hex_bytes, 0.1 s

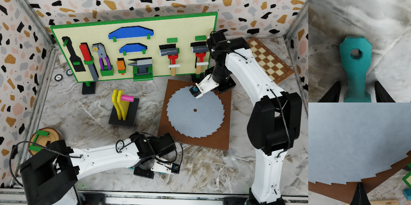R 191 759 421, 3 100 3, -43 -1 90, 0. L -74 847 152, -1 100 0, -21 0 -98, 52. Camera 860, -5 90 44, 100 6 0

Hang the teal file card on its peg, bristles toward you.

800800800800800800FFF8118047FB7EA8077FF6E7
